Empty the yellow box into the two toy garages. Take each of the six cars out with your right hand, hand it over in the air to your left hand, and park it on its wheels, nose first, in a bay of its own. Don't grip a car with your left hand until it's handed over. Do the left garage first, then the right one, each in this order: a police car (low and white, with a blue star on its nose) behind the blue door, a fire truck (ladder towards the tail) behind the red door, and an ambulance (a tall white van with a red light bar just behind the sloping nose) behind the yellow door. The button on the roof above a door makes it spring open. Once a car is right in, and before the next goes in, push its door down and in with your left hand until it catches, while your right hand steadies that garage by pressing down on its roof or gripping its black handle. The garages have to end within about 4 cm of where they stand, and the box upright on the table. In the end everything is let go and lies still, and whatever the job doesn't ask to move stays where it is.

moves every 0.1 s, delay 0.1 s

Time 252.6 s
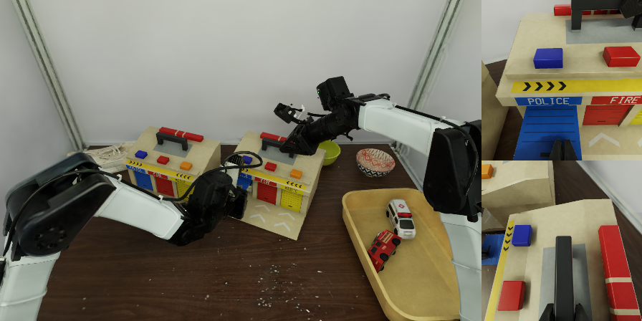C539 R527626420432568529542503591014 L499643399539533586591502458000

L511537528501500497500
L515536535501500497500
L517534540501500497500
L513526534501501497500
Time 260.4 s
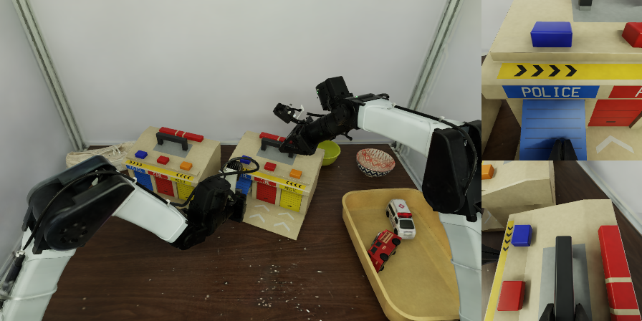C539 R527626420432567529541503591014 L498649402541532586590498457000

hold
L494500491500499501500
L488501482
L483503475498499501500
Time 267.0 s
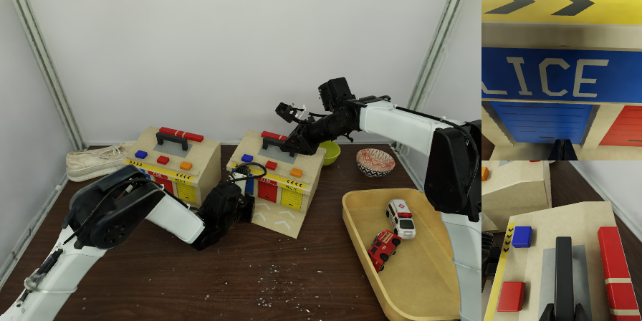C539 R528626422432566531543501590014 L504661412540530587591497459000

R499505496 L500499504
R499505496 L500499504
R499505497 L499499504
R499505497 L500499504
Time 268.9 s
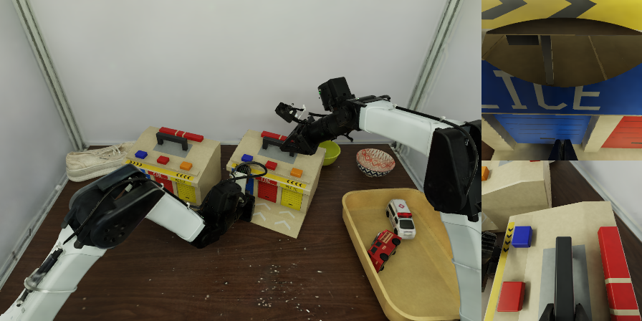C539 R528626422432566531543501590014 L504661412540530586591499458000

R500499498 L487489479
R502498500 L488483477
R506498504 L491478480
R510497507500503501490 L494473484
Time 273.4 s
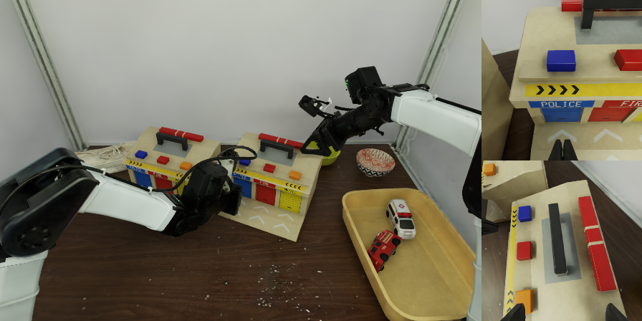C539 R543618409439572534555508583061 L495640397540542582590499457000

R516502481493522504500 L520472493495513503500
R515502482493523504500 L521470494496514503500
R514502482493523503500 L520468493497515503500
R514503482493524503500 L520464494498515502500
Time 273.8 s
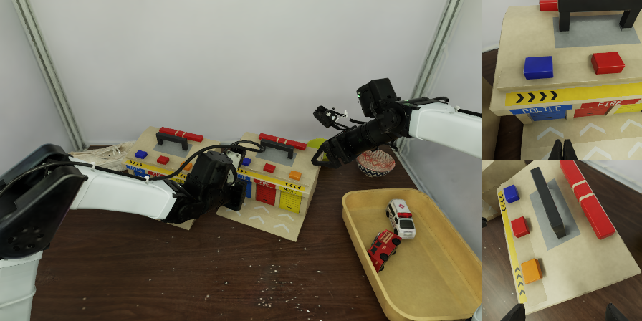C539 R550621403447575540572514568061 L500637397545548575586498449000

R513505482493524503500 L519464494499515502500
R512507480492523503500 L518464495499515502500
R513507480492523503500 L517464495499515502500
R514507480492523503500 L516466495499515502500
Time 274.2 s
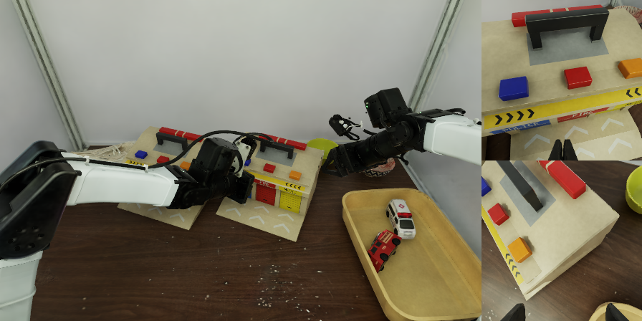C539 R557623396459579545587518546061 L505631396553551568580498440000

R515509479491524503500 L516469495498514503500
R514510477490524503500 L515474496498514504500
R515513476489524502500 L517479504498513504500
R516515474488524502500 L518488510497513504500
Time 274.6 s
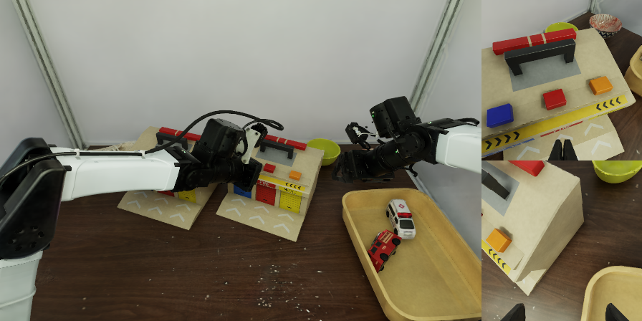C539 R563625389471582549596523518061 L512620395561551561572497430000

R517516472487524501500 L516501519496510505500
R517516471487524501500 L513508523496507505500
R517516471487524501500 L512509525497505505500
R518517470486524501500 L512507526499504503500
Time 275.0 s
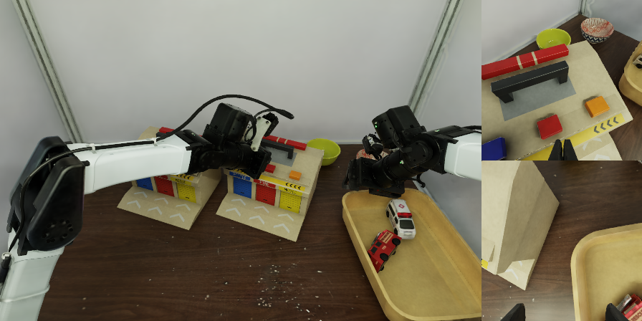C539 R570628382483587546597524491061 L517621403563554556568497427000

R519518470486524501500 L507503517500504502500
R519518469486524501500 L502500508500504502500
R519519468486524501500 L498497501500504502500
R519518467485524501500 L500492501501503501500
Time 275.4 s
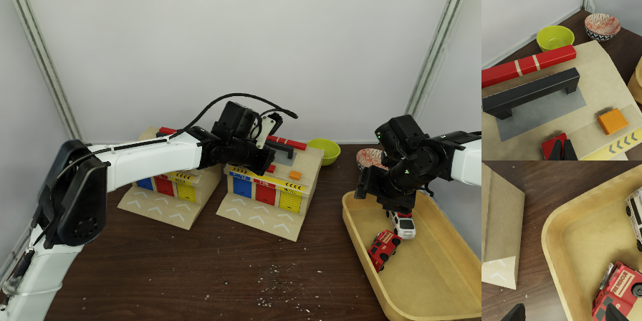C539 R576632375493591540591523464061 L519624407563556555567497426000

R518517469486523500500 L500491501501503500500
R516516472487520500500 L500491502501503500500
R513515474488517500500 L500493502
R509512480490511500500 L499497502
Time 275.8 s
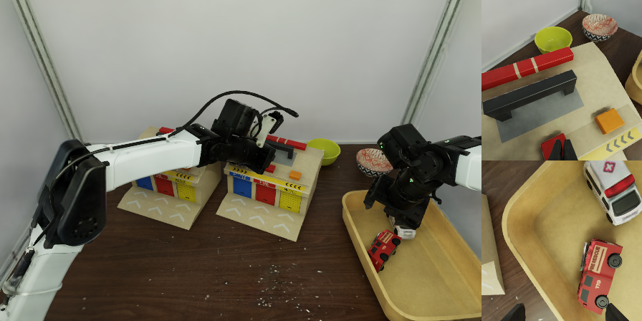C539 R580635369500594534582520446061 L519622407564555554566497425000

R507510483491509500500
R506509485492507500500 L500504499
R507509485492507500500 L501503499
R508510485492507500500 L501502499
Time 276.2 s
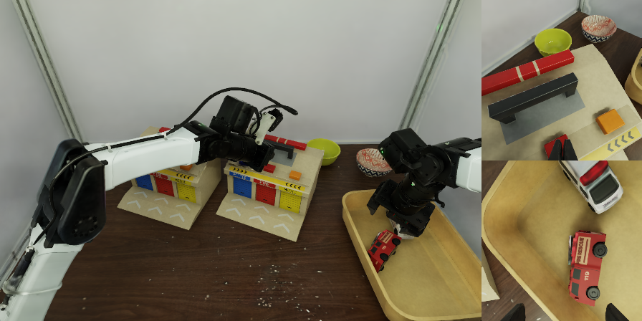C539 R582636366503596529575517436061 L519622407564555553565497424000

R508509485492506500500
R508509485492506499500
R506508486492505499500
R504507488493503499500
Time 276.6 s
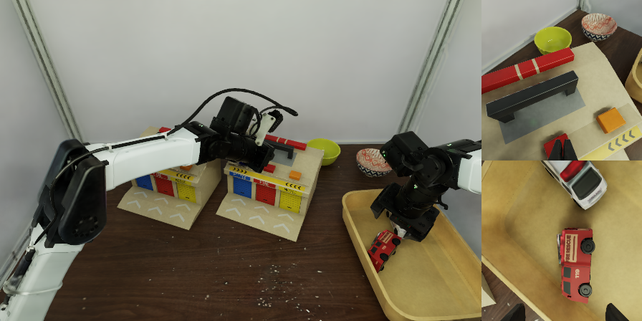C539 R584637363504596526570516430061 L519622407564556553565497424000

R503507490494501499500
R502506492494499500500
R502506492495498499500
R501505493495498500500
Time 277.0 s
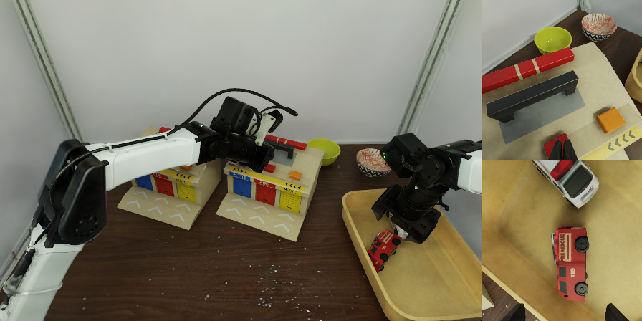C539 R585638363505597525567515428061 L519622407564556553565497424000

R501505493495498500500
R500505494495498500500
R500504495496498500500
R498504497497498500500
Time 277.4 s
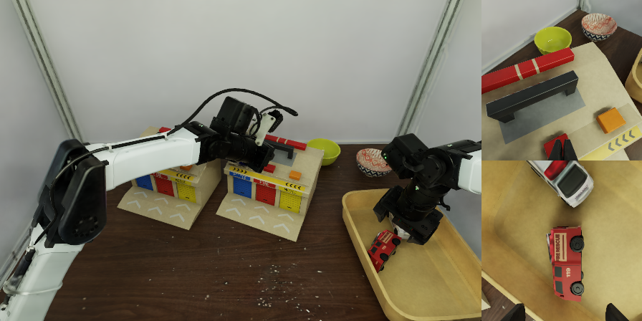C539 R586638361506597523567513427061 L519622407564556553565497424000

R498503498498498501500
R498503500
R498502500
R499502500
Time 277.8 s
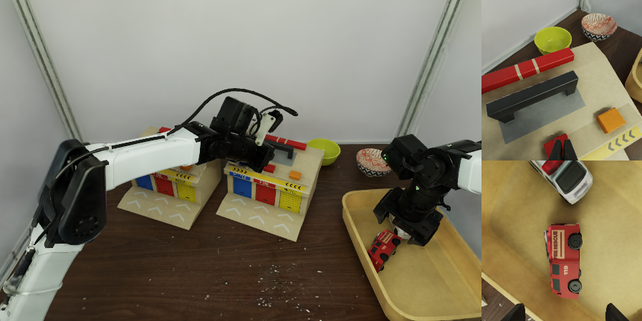C539 R586639361505598521568512428061 L519622407564556553565497424000

hold
hold
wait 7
R501509503501500500507 L499504500501499500500
R502518505501500500507 L499508501
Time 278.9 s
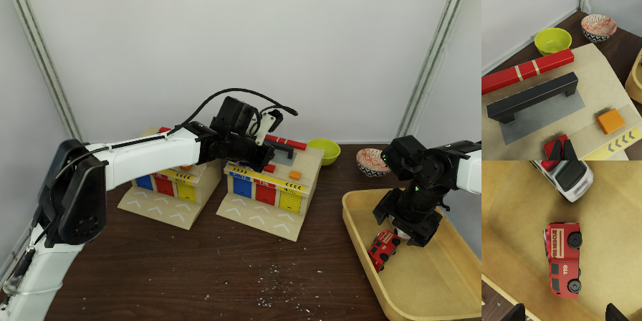C539 R585639361505598521569512428062 L519622407564555553565497424000

R504527506501500501500 L498513501502499500500
R504529509 L497513501503499499500
R502532513503499502500 L498513501503499499500
R500533516504499502500 L499508501503500499500
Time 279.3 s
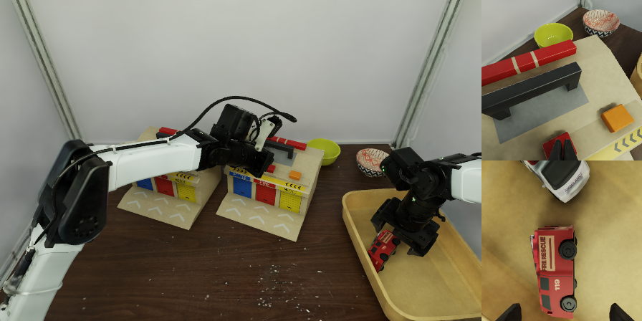C539 R587648360506598519568510427067 L518627407564556553565498424000

R499531517504499502500 L500499502503500498500
R498520515504499502500 L500496502503500498500
R497514515504499502500 L500501500
R497512513504499501500 L499504499
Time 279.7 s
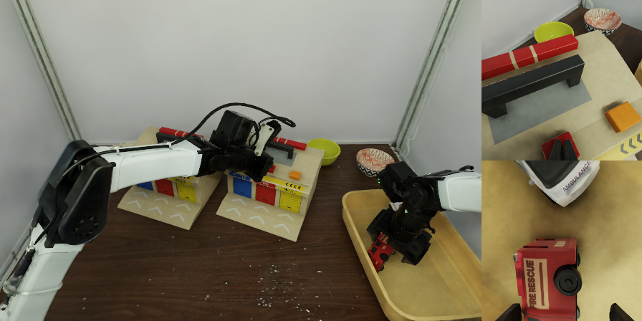C539 R588658363505598520568511427068 L519629408564554555565498424000

R498514511503499501500 L499505499
R499515508 L498505500
R500509507 L498505499
R499503506 L498508498
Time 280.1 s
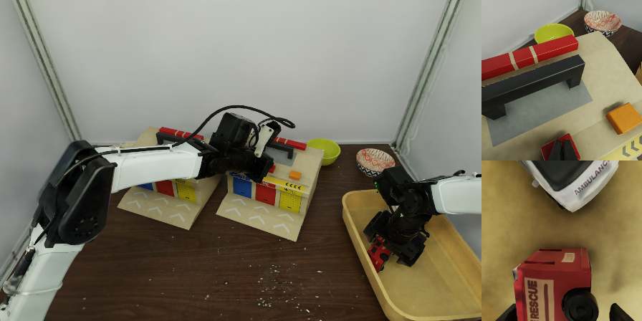C539 R588662365505598521568512428068 L519630408565552555565498424000

R499500505 L498511497
R499500503 L497514497
L496517496
L495518495498500503500
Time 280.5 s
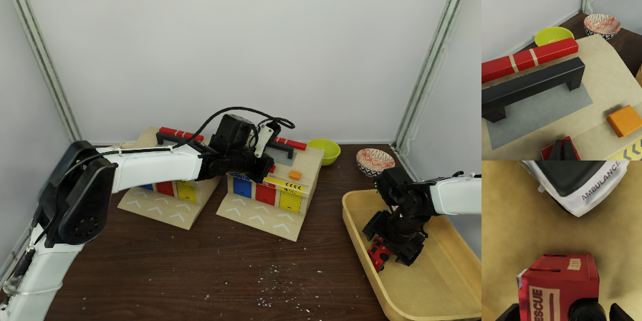C539 R587662366504597522568514428068 L519630408566549556565499424000

L495518495497500504500
L494518495496500505500
L493518494496500505500
L493518494496500505500
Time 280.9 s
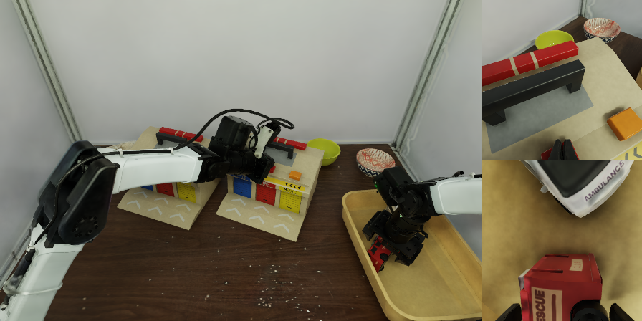C539 R587662366504597522568514428068 L520630409567548557565499424000

L494518494496500505500
L494518494495500506500
L493518494495500506500
L493517495495500506500
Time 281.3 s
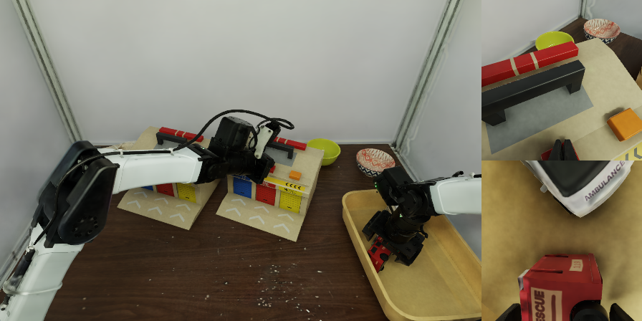C539 R587662366504597522568514428068 L520630409567547557565499424000

L493517495495500506500
L494516495496500505500
L496514495497500504500
L497511496498500503500
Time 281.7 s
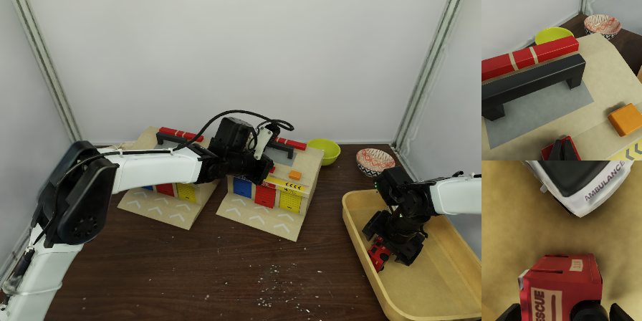C539 R587662366504597522568514428068 L519631408566549557566499424000

L498510498498500503500
L498510499498500503500
L498509499498500502500
L499508499
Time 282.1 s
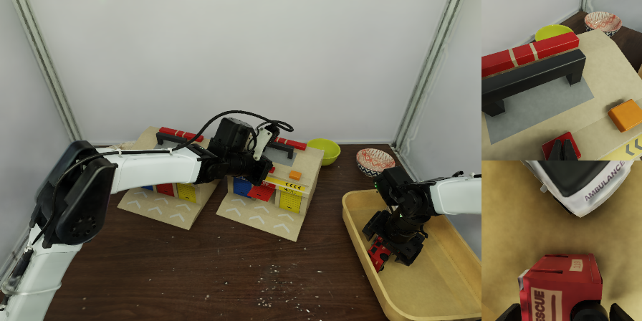C539 R587662366504597522568514428068 L518631408566550556566499424000

L499508499
L500508499
L499508499
L499508499
L499508499
L500508499
L500508499
L499508499
L499508499
R500500500500500500460 L500500500
R500500500500500500460 L500492501
R500500500500500500460 L500488501
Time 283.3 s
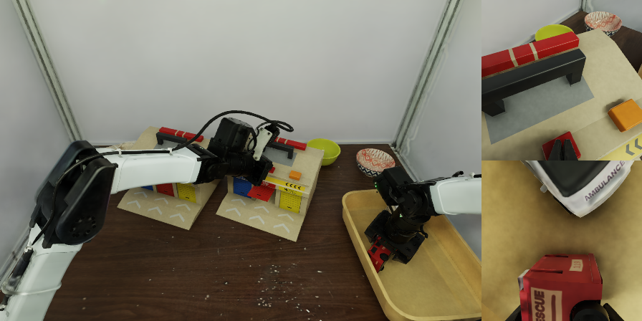C539 R587662366504597522568514428048 L518631408565551556566499424000

R500500500500500500460 L501486501
R500500500500500500460 L502485501
R500500500500500500460 L503484502
L503483503
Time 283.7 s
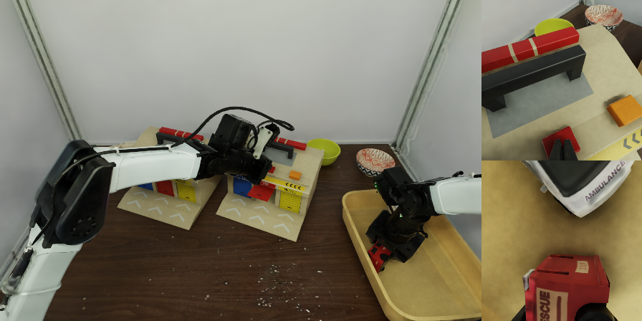C539 R587662366504597522568514428048 L518631407564554555566499425000

L504482504503500497500
R500488500 L504482504503500497500
R500477500 L505481504503500497500
R500464500 L505480505503500497500
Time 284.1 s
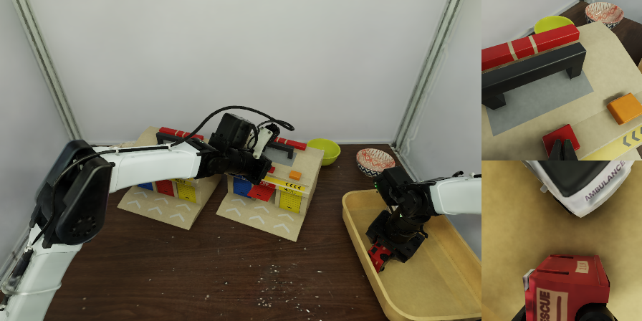C539 R587662366504598522568513428048 L517631407563556554566499425000

R498452503 L505479505504500496500
R495443505 L505479505504500496500
R494443502 L505478505504500496500
R494449497 L505477506504500496500
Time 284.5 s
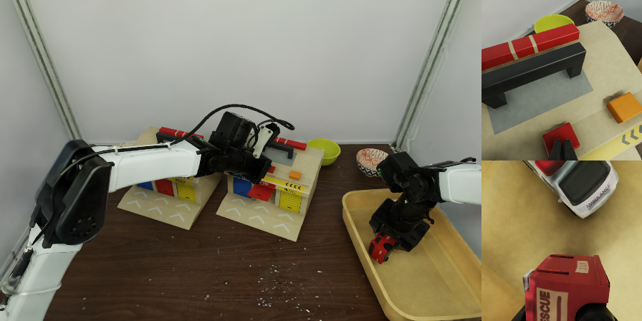C539 R587649367503597523568514428048 L517631406563557554566499425000

R496464495 L506476506504500495500
R496469493 L506475506505500495500
R495472494 L507475506505500495500
R494469497 L507474506505500495500
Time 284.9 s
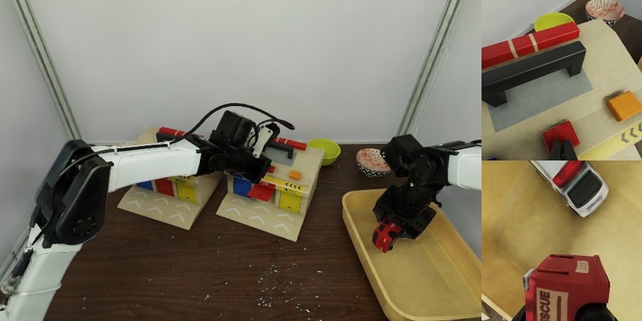C539 R587642366504598520569512428048 L517630406562558553566499425000

R494473500 L507474507505500494500
R496475499 L507474507506500494500
R496478498 L507473508506500494500
R496476500 L508472508506500493500
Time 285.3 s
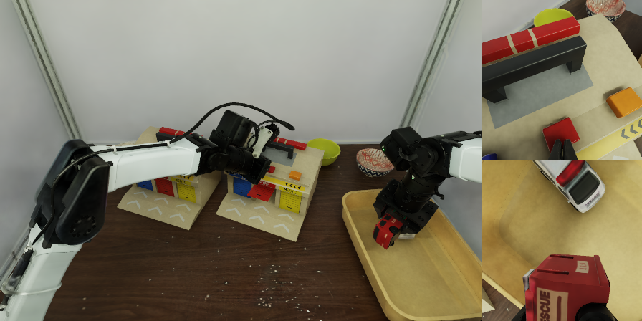C539 R586638366504598519569511428048 L516631406561559552566498425000

R495475501504501500490 L508472508506500493500
R496476501504501500490 L508475507506500493500
R496476501503501500490 L508475507506500493500
R497478501503501500490 L508475507506500493500
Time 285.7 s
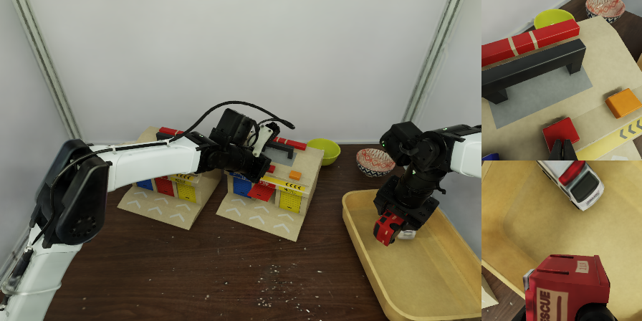C539 R585635366504598519569511428048 L516630406561560552566498425000

R497481501504501500490 L508475507506500493500
R498485500503501500490 L508475507506500493500
R498487500503501500490 L508476507506500494500
R498487501503501500490 L507477507506500494500
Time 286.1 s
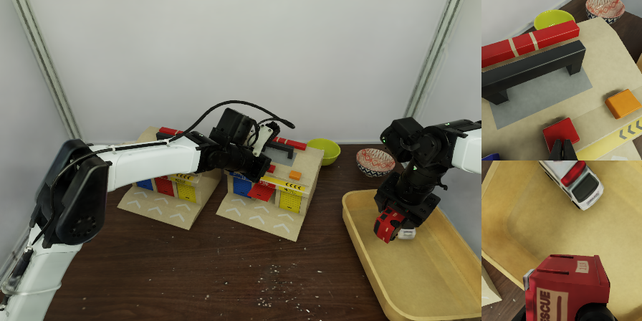C539 R585633366504598519569511428048 L517630406561559552566498425000

R498487502504501500490 L507477507506500494500
R498488502504501500490 L505481506505500495500
R500491501503500500490 L505484505505500495500
R501495500 L504487503504500496500
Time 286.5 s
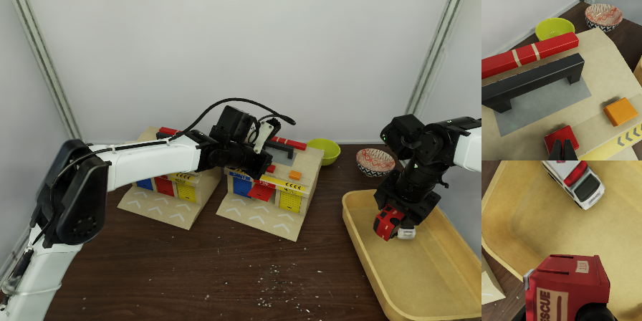C539 R584631366503598521568513428048 L518627407563556554566499425000

R501499501 L502491501502500498500
R501501501 L500495500
L499498499
L499498499
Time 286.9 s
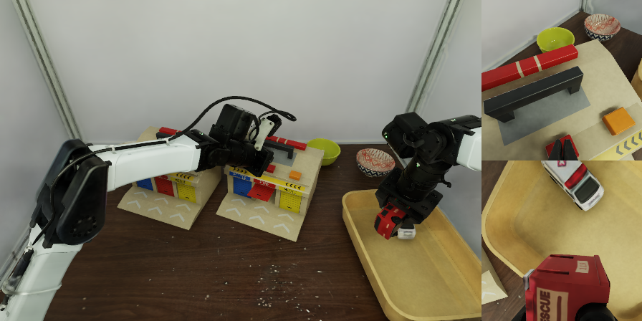C539 R584630366504597522568514428048 L518625408564553555566499425000

L499498499
L499498499
L499498499
L499498499
L499499499
L498499499
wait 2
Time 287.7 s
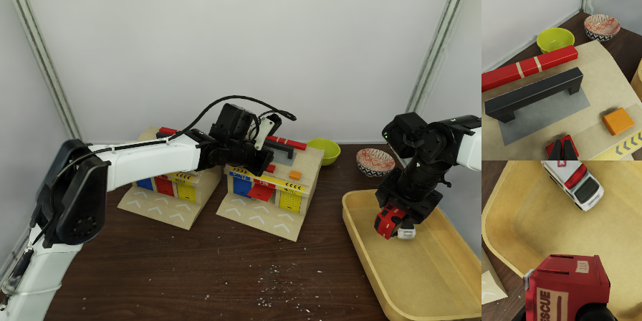C539 R584630366504597522568514428048 L518625408564554555566499425000

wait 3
L500498500
hold
L500498500
L500498500
R491499497501494502490 L496488489502502499540
R483499494501488504490 L492478479503504500540
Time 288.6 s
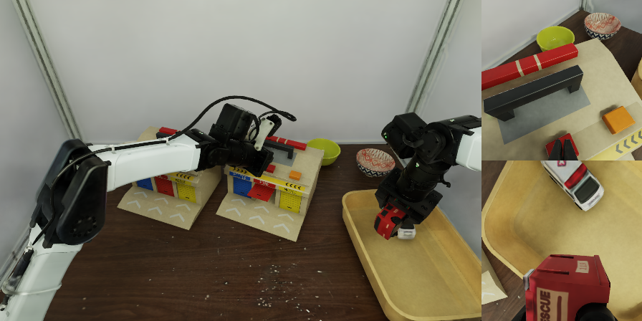C539 R584630366504598522568513428048 L518625408564554555566499425004

R480499493501486505490 L489475475504504500540
R473499489501481508490 L492481471509510500531
R470499485501478510490 L495498469513516501526
R466500482501474511490 L498515465516521502513
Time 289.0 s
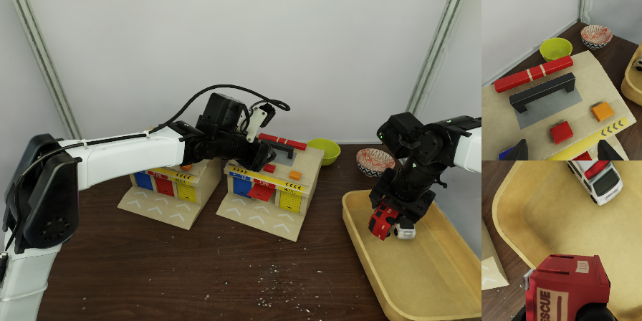C539 R578629366496597524578518440048 L512614401566549556563503423068

R464501480501473512490 L503518465519525502500
R463502480501472512490 L505511465521526500500
R463502481500472513490 L505500466523527498500
R462501481500471513490 L504495465524527497500
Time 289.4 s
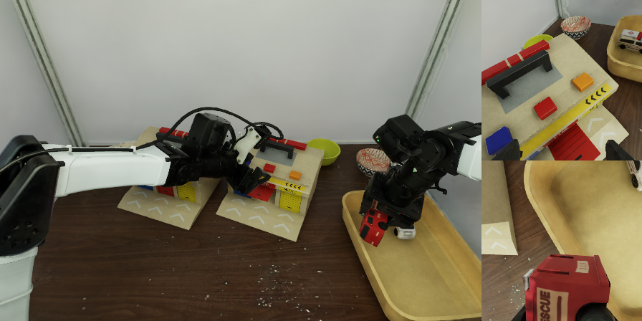C539 R569629361483596522589525461048 L510621391575545548546516413068

R462501481501471513490 L502495465524528497500
R461501479501470513490 L501499465524527498500
R461501478501470513490 L499503465524527498500
R461499479501470514490 L498505464523527499500
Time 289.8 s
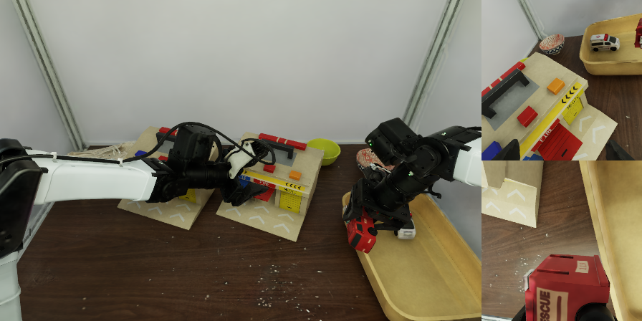C539 R559629358469594517593534486048 L510619381586536537525534409068

R461500479500471514490 L496505464523527499500
R461501479500471513490 L495505465523527499500
R461503479499470513490 L494506464523527499500
R460503479499470513490 L494508463522527499500
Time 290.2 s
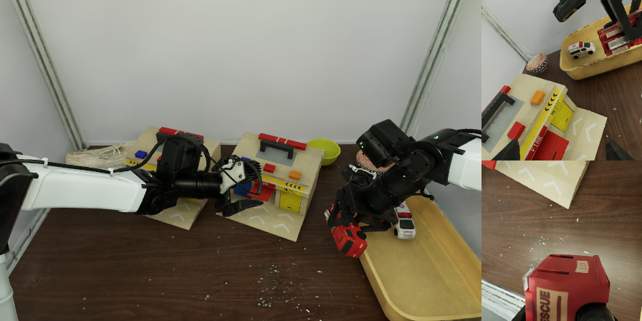C539 R550628354458590510591541508048 L508619374592530526508549413068

R460501479499470514490 L493510461522527500500
R459497480500470515490 L492511461521527500500
R459494480500470515490 L491512460521527500500
R458491482501470516490 L490513460521527500500
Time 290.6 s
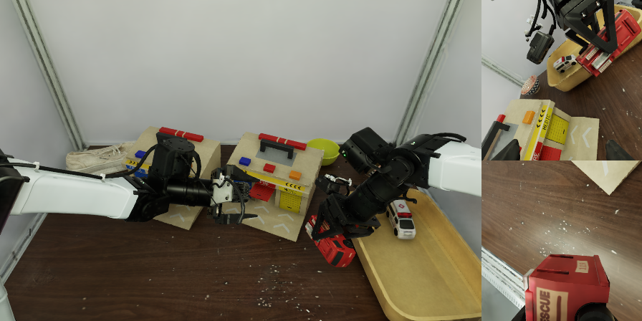C539 R540631349450587495581549533048 L506619364596526508488568427068

R458489483501470517490 L490515460520527500500
R468489486500477514490 L492516469514521501500
R471489485500479514490 L491518470512520502500
R474489485499481513490 L490521471509518503500
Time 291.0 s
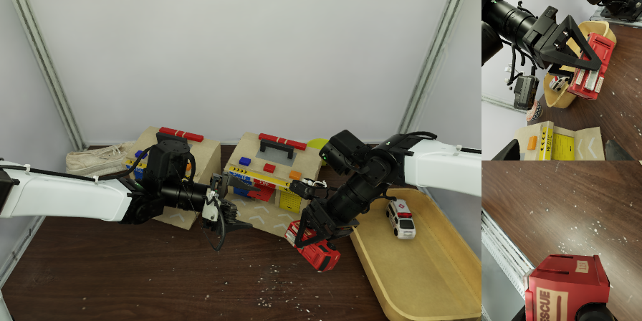C539 R531631346446582484567554551048 L505618356597524495477581446068

R473489484499481513490 L489522471508517504500
R478490487498485511490 L490522476505514504500
R482491487498487510490 L491522478503512504500
R484490488498488509490 L491523479502511504500
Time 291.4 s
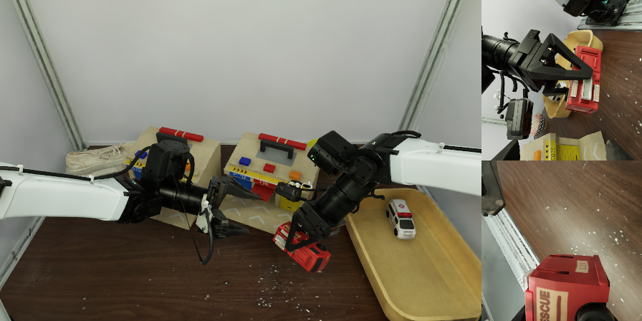C539 R526630344444580478557557559048 L504618352596526488471586457068

R484490488497488509490 L492522479501511504500
R483491487497488509490 L492521479501511504500
R486492486496489508490 L492521479500511504500
R487492484495489507490 L492520479500511504500
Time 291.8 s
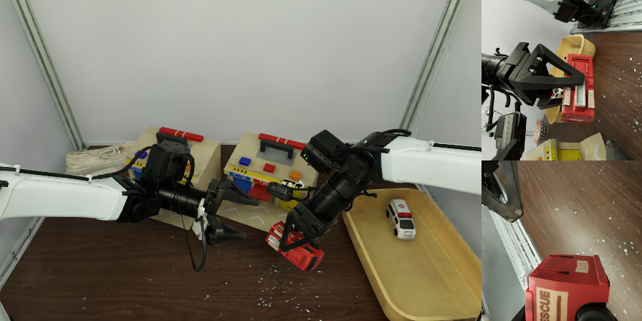C539 R522630344443578474550558565048 L503619350595528484468588465068

R488491485495490507490 L492518481500510503500
R491491487495493506490 L493516484498508503500
R494492487495495505490 L495515487497506502500
R496492488495496505490 L496515488496505503500
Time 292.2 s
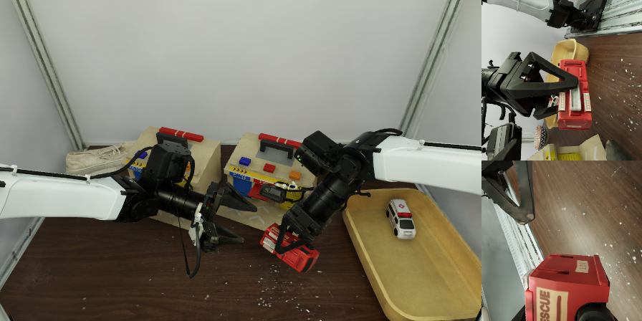C539 R520630343443577471544558568048 L502620348593530480465589470068

R496492489495497505490 L496515489495505503500
R496492489494497505490 L496515489495505503500
R496492489494497504490 L496514490495504502500
R497493490495497504490 L497513493496503502500
